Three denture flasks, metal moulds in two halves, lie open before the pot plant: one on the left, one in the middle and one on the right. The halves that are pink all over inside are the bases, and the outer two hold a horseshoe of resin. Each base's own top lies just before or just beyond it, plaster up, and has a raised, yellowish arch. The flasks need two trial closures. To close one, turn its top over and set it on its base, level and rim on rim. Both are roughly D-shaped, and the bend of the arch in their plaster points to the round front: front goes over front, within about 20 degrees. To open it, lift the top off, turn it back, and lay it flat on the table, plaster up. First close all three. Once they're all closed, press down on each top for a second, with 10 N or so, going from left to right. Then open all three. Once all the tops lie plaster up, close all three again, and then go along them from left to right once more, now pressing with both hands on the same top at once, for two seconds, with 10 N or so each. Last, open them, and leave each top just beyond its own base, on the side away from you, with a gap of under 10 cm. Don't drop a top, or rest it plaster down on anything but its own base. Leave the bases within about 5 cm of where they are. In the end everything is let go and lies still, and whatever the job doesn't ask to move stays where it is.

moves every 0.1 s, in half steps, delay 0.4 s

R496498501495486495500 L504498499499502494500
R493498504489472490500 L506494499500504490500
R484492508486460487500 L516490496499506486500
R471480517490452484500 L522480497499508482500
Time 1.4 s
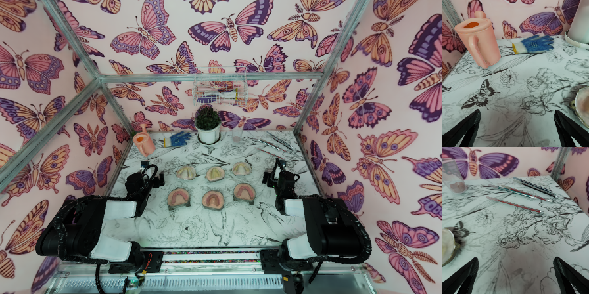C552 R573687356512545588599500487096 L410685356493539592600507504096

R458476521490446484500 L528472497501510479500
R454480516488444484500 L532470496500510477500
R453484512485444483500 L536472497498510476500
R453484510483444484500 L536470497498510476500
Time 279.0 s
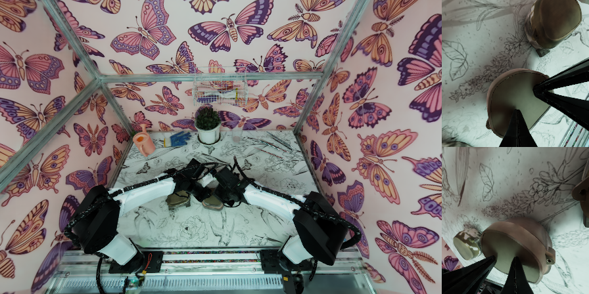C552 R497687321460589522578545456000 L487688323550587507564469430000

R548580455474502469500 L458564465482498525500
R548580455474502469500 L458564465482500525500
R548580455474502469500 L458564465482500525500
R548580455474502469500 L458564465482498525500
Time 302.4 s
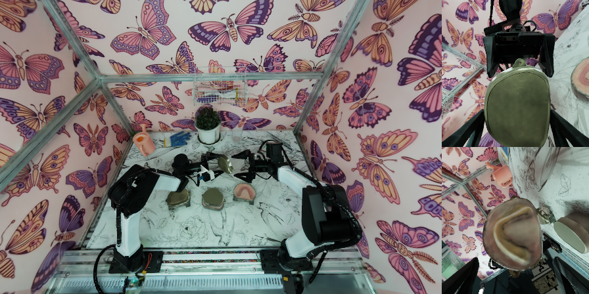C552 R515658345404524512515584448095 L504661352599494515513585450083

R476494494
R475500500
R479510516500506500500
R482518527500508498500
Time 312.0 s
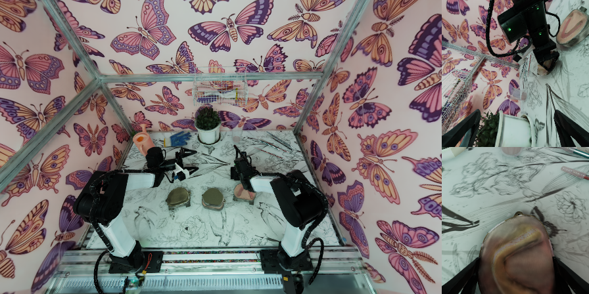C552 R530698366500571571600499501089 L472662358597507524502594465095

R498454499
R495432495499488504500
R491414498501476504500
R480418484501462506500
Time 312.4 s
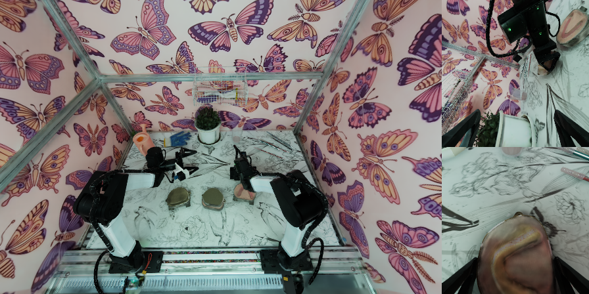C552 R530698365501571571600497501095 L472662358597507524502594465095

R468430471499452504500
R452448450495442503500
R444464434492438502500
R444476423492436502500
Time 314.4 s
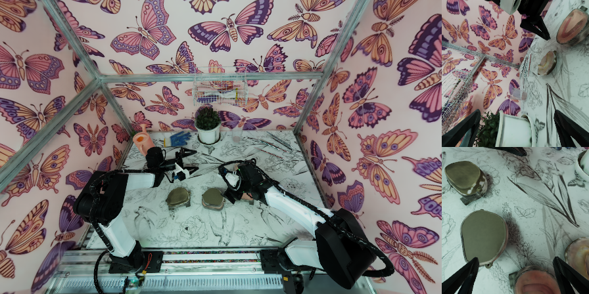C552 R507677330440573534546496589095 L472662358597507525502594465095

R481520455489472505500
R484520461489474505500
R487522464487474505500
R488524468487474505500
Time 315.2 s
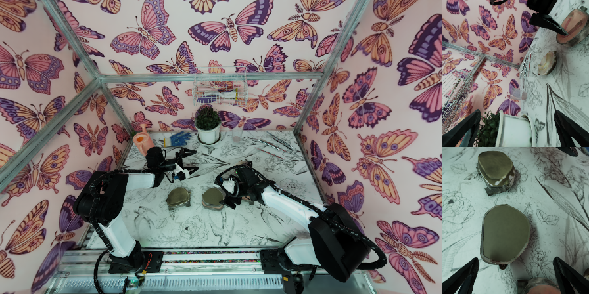C552 R503681323434573520523495597095 L472662358597507525502594465095

R493500481487492507500
R493500481487492507500
R496502483489494507500
R495500487493496504500
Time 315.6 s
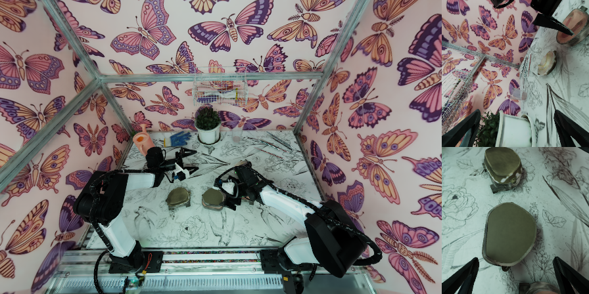C552 R502683322434573516518495598095 L472662358597507525502594465095

R496498491495498503500
R499500494
hold
hold
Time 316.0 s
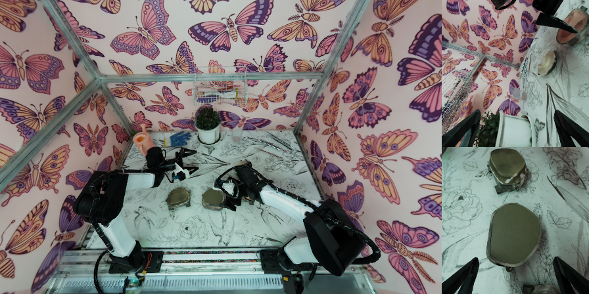C552 R502683321432572512516499599095 L472662358597507525502594465095

hold
hold
R496510501
R490518500
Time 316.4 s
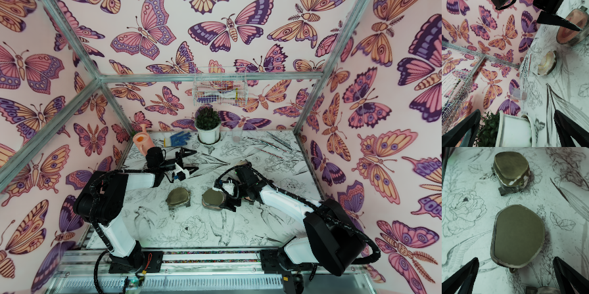C552 R501683320431571510515501599095 L472662358597507525502594465095

R490528500
R490530502
R487528505
R483524513506502500500
R475514517509502502500
R471504517508502500500
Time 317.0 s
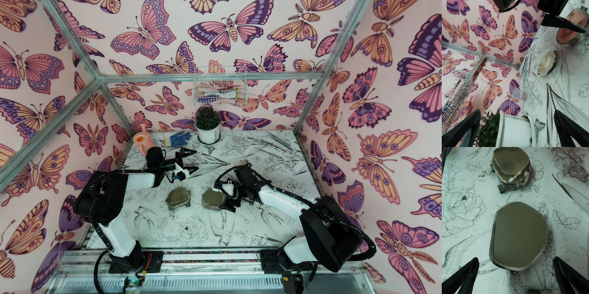C552 R501686319431572509516503599095 L472662358597507525502594465095

R469496518508502500500
R470490520508504500500
R471484526509504502500
R475484523509504502500
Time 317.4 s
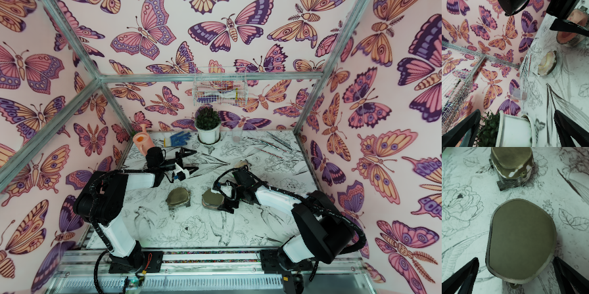C552 R498690319431572508515504599095 L472662358597507525502594465095

R475484523509502502500
R472486521509502502500
R472486519509502502500
R478486518508502500500
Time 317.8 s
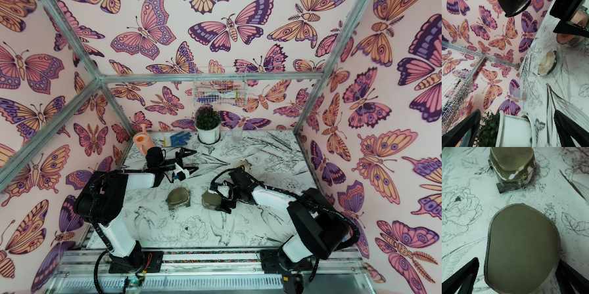C552 R496691320431572508515504599095 L472662358597507525502594465095

R484486517508502500500
R487488516508502500500
R491490515508504500500
R491492515508504500500
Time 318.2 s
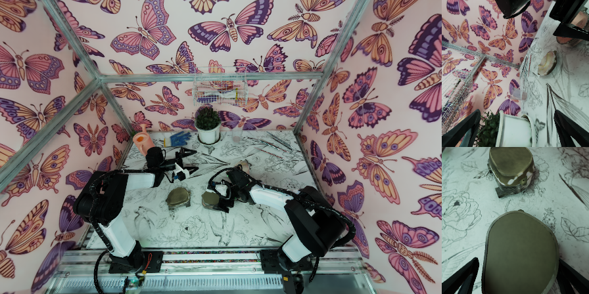C552 R494690321431572508515504599095 L472662358597507525502594465095

R491492515508504500500
R491492513508502500500
R493492512506502500500
R496492509
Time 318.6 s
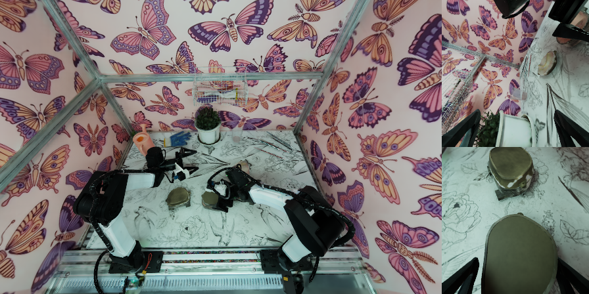C552 R493690321431572508515504599095 L472662358597507525502594465095

R499496504
hold
hold
hold
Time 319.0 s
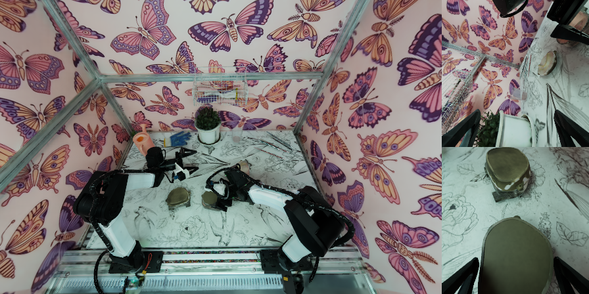C552 R492689322431572511516501599095 L472662358597507525502594465095

R500500498500500500465
R500500500500500500465
R500500500500500500477
R500500500500500500477
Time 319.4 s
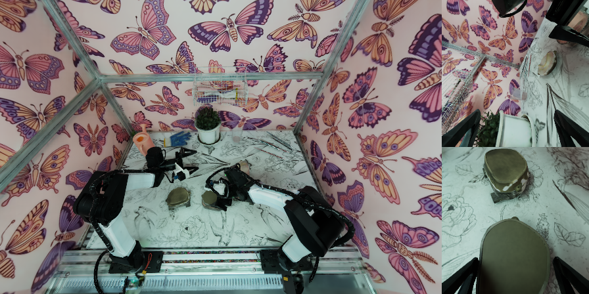C552 R492689323431572512517500599095 L472662358597507525502594465095

R500500500500500500477
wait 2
R495470505503498505490
R490440509506498509490
R488436509506498509490
R490418511501502514490
R491400515497506519490
R491400513485510524490
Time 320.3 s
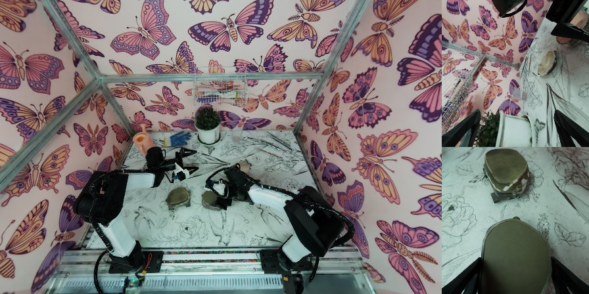C552 R492689323432572511517500599085 L472662358597507525502594465095

R488406511475514531490
R489418505466516535490
R487426499462514536490
R485424500460514537490
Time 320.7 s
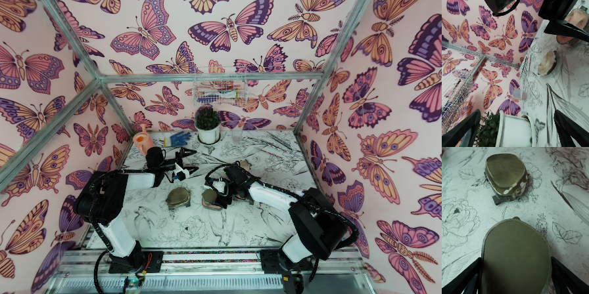C552 R492684323433573511519504598085 L472662358597507525502594465095

R483422504460514539490
R484424508460514539490
R486430510458514539490
R486436510458514539490
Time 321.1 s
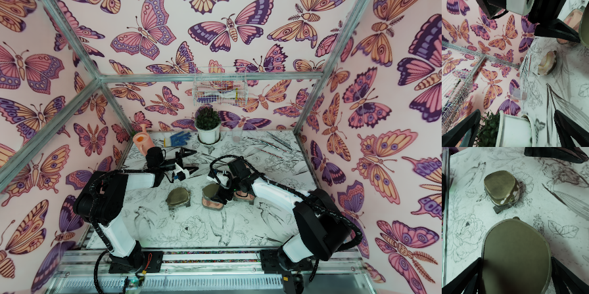C552 R493679325428569507530522593085 L472662358597507525502594465095

R484440512456514540490
R484440517458514539490
R486442518458514539490
R486442518460514539490
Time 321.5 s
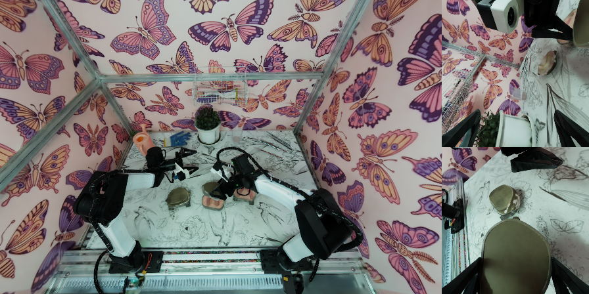C552 R494675326422562503538544581085 L472662358597507525502594465095

R488442519460514539490
R490446517460514539490
R491452515460514539490
R493458514458514539490 L505500495
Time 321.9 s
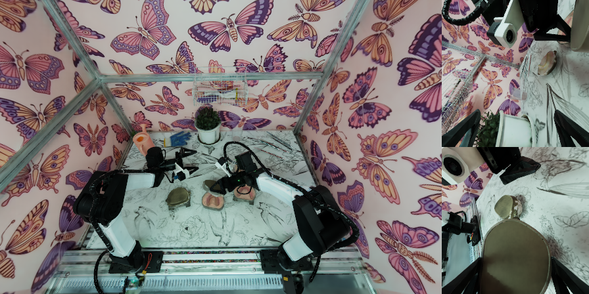C552 R494673329416554501543565563085 L472662358597507525502594465095

R495460514460514537490 L509500487
R496458516460514539490 L512502481502500501500
R496456517462514538490 L513504476
R496454517464514538490 L517506471
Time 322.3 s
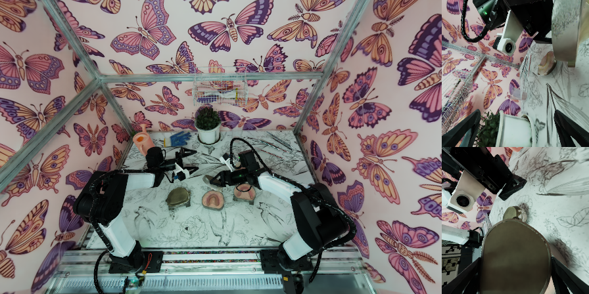C552 R494670333410545503542581541085 L472662358597507525502594465095

R496452517466514537490 L517506469503498503500
R498450517468514537490 L520508464503498503500
R498450517472512536490 L521506462505496505500
R499452513483506531490 L516508473505496503500
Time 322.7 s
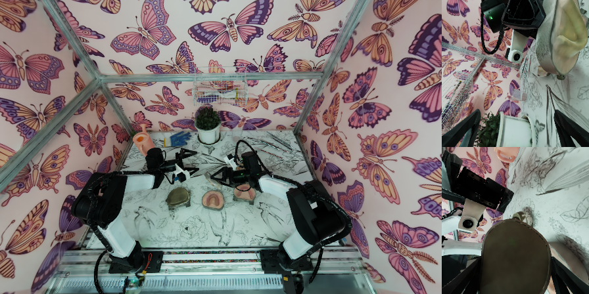C552 R494671335407535506536592514085 L473662356597507525502594466095

R499452511486506528490 L516510480505496503500
R500452508488508528490 L516510488505496503500
R501456506490506525490 L517510487
R499460504489508523490 L516508492
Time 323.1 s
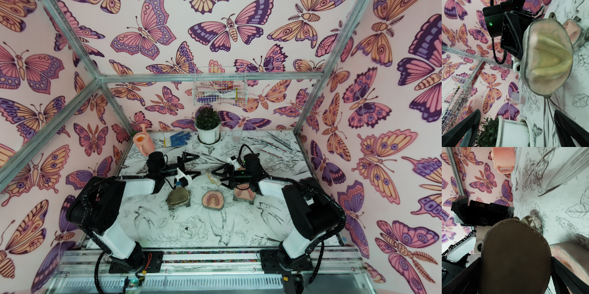C552 R494670338404526511525596489085 L476662350596509525500594467095

R500462506491508523490 L516506498
R499462504493508520490 L515508502
R500464506497510519490 L516510504
R500464506498510517490 L517510508
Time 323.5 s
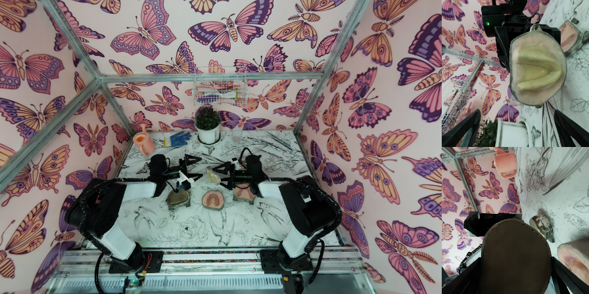C552 R494668339403520514516595474085 L479663348596509526499595468095

R500464506506506515490 L513512509
R499466504511504512490 L511512510
R499466502515502511490 L506514509
R498468500517500508490 L506514507
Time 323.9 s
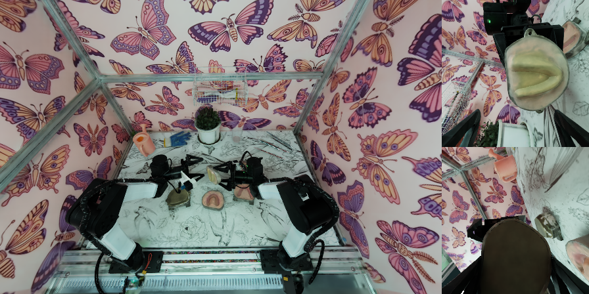C552 R494668340403516517508592462085 L481662348596509526499595469095

R498470499518500508490 L506514507
R498472499518498506490 L506514507
R498476499514500505490 L505512505
R500480500511500503490 L503506503
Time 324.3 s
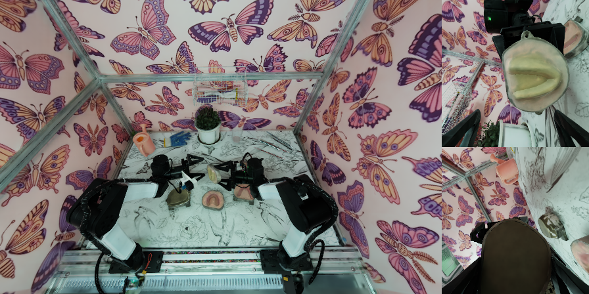C552 R494667341403514519505591458085 L481662348596509527499595470095

R500484500509500502490
R500488500507500502490
R502492500
R502494500
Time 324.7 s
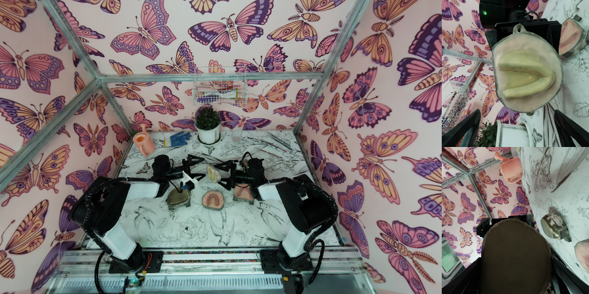C552 R494665341403511520503593462085 L482664349596510527499595469095

hold
hold
hold
L509508502
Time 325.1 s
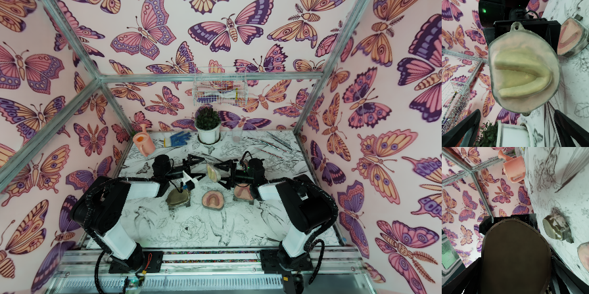C552 R494664341402510520502594465085 L482664349596509527499595469095

L518516506496500499500
L526514504
L525506502
L520494491
L519488485
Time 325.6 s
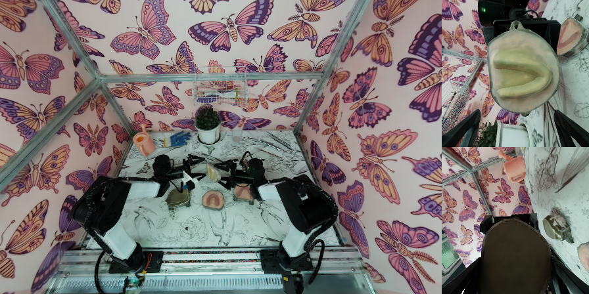C552 R494664341402509520502594465085 L482664349596510527499595469095

L515490478
L510490475
L504490474
L501484479
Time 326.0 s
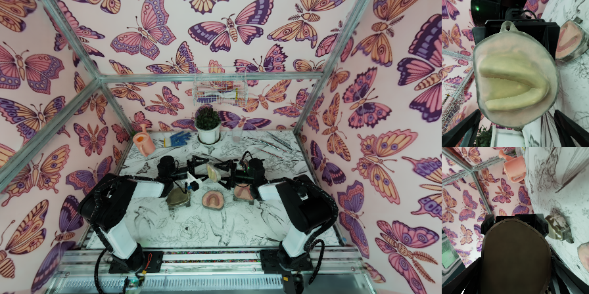C552 R494664341402509520502594465085 L487666348596510526499594467095

L502484477
L504484476
L504484474
L502486477
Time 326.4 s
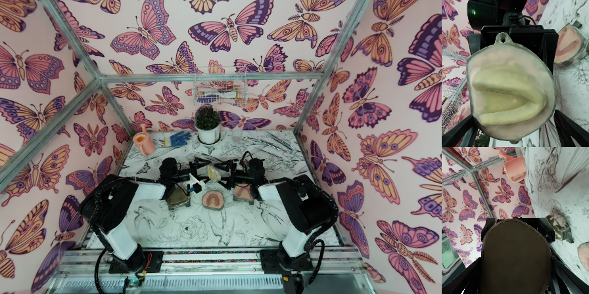C552 R494664340402509520502594465085 L489667346596511526499594466095

L498488484
L495490489
L495490489
L495490489
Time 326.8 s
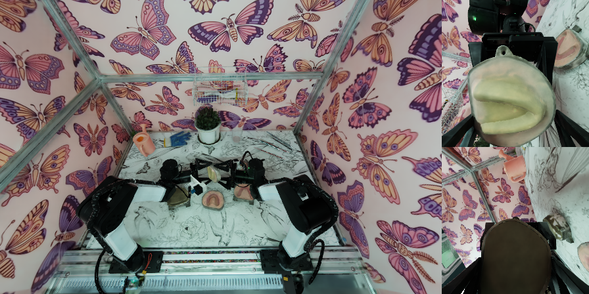C552 R494664340402509520502594465085 L491666344596510526499594466095

L495490489
L496490491
L499492494
L499496496
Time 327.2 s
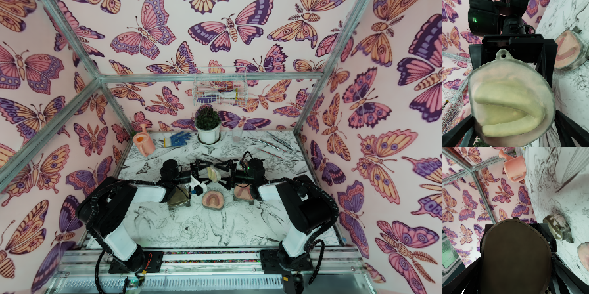C552 R494664340402509520502594465085 L491666344596510527499594466095

hold
hold
hold
hold
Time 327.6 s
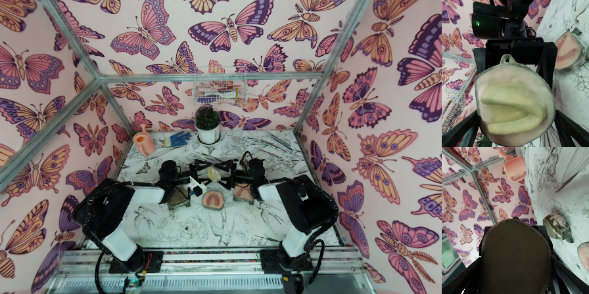C552 R494664340402509520502594465085 L490664342596510527500594467095

L500500500500500500465
L500500500500500500465
L500500500500500500473
L500500500500500500473
L500500500500500500473
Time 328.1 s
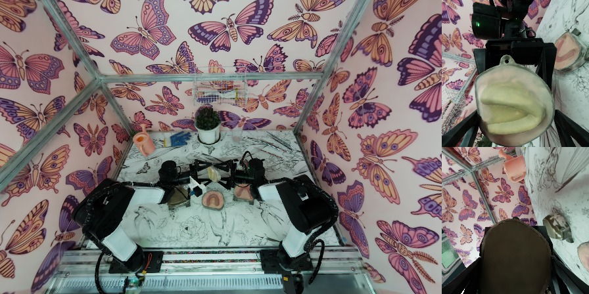C552 R494664340402509520502594465085 L490664342596510527500594467091

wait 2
R500498502500500500514
R503500503500500500512
R506500507500500500511 L486498493497498503490
R508506508 L470492489495496503490
R513506511 L462492487485492514490
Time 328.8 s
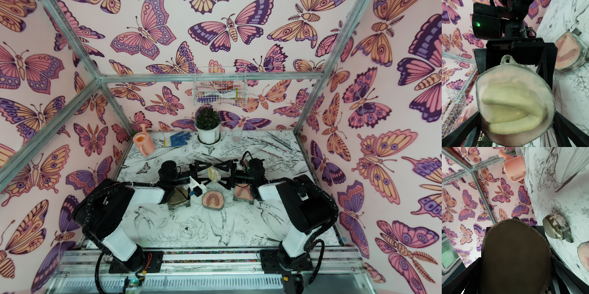C552 R494664340402509520502594465085 L490664342596510527500594467088

R519510518 L460494489477490524490
R524516521495506497500 L471500499472490530490
R522530513488502495500 L480500509471490534490
R522538507486500493500 L490500525473488533490
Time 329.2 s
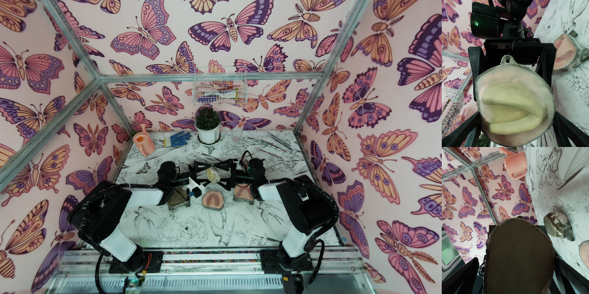C552 R494663340402508517502594467095 L488665340595512528498593464088

R526538506483498492500 L496500532473488533490
R528532497483496492500 L501502535473488533490
R528524487481494490500 L509504535473490533490
R525518475479492491500 L513514536471490534490
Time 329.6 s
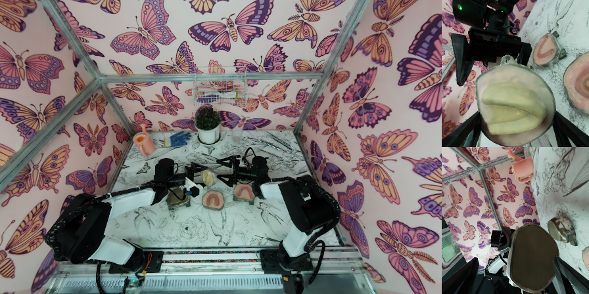C552 R497660343402505521499596472095 L484668339589535529486583445088

R521518468477492489500 L513526534468490535490
R518524465474492488500 L512532532466488535490
R515530463470492489500 L514528532467488533490
R514536466468492487500 L514526530467486531490
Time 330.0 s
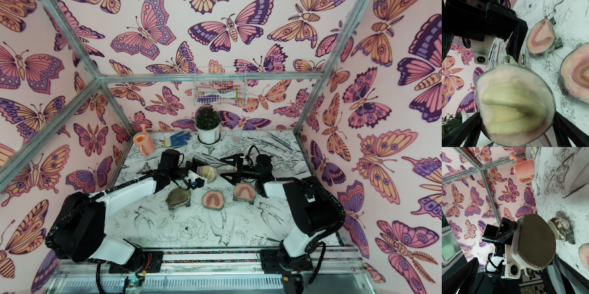C552 R501657344402505520500596473095 L484669344580552529478572434088

R513542468468494487500 L513526528467486531490
R511544470468496489500 L513530526465486532490
R510542475470496489500 L512534522465486532490
R509544477471496491500 L510538516463486532490
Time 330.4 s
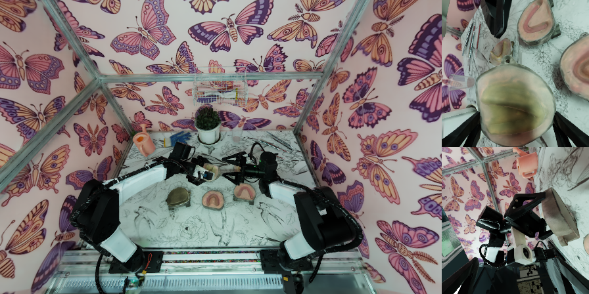C552 R503651339402506516502597475095 L486675349566571523470554421088

R509546479471496491500 L506542509461486533490
R508544482471496491500 L503544503461484534490
R508544482473498490500 L500544498459484535490
R507544486475498492500 L495546489464486530490
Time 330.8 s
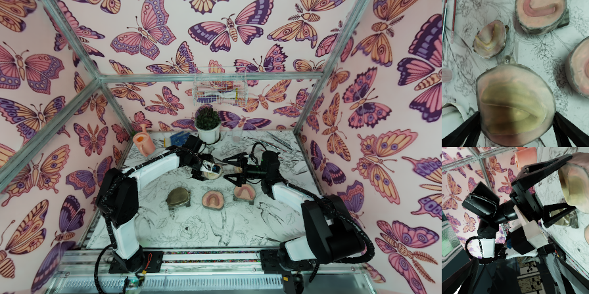C552 R504648336401508514504596473095 L488681354551585514468534412088

R506544490475498492500 L492544484471490524490
R505548495475498492500 L488540478476492518490
R505546495475500492500 L492526484481496513490
R503542497478500493500 L500518490487498505490
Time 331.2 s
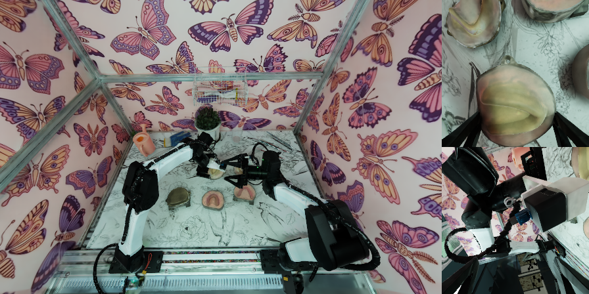C552 R505648334401510512506595471095 L490688357536593503471514405088

R503540497478500495500 L503514495492500500490
R503538497480500495500 L502514493494500500490
R501534498483500496500 L502520493494500500490
R501532498484500496500 L502526493494500500490
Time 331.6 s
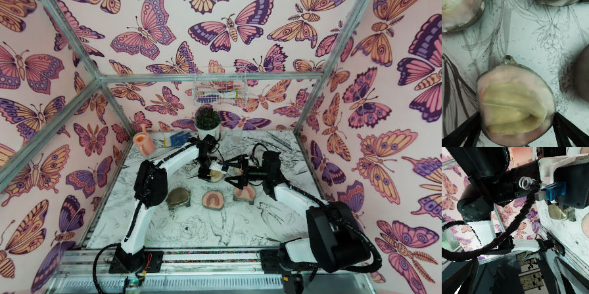C552 R505649333401511512507595469095 L488695356526596495474502403088

R501524498489500497500 L502530491494502500490
R501514498 L502524491494502500490
R500508498 L502518493494502500490
R500504498 L504514493494502500490
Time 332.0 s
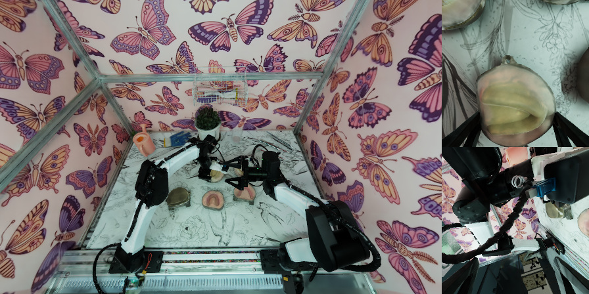C552 R505651333401513511508593464095 L488696356526596495475502403088

L502514493494502500490
L502514491494502500490
L502512491494502500490
L502512491494502500490
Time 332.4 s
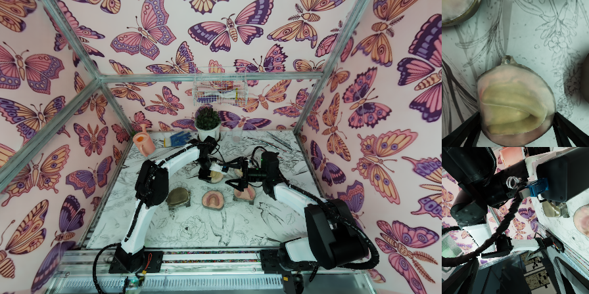C552 R505653333402514511509591460095 L488698356526596495475502403088

L502506493494502500490
L503500495
L503500495
L503498495
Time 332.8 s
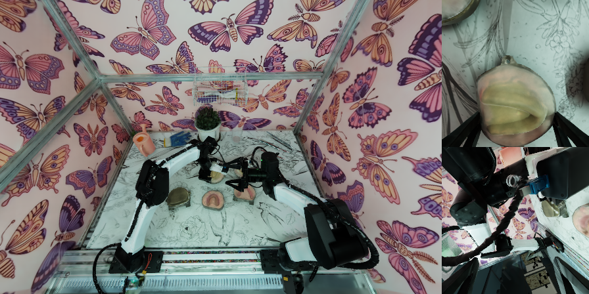C552 R505653333402515511509591460095 L488699356526597495475501403088

L503498497
hold
hold
hold
